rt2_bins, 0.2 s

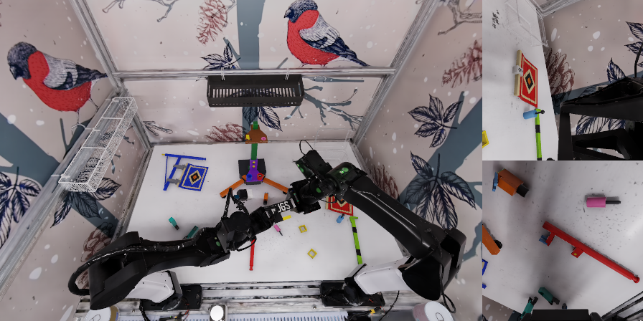R 240 -107 211, 19 36 -91, -90 -32 -31, 32. L 216 -48 217, 60 -78 -17, -19 -35 92, 8. Camera -126 65 876, 65 -1 -76, -2 -100 -1

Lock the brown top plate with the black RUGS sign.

0 129 127 128 128 128 128 255 128 128 128 128 128 128 254
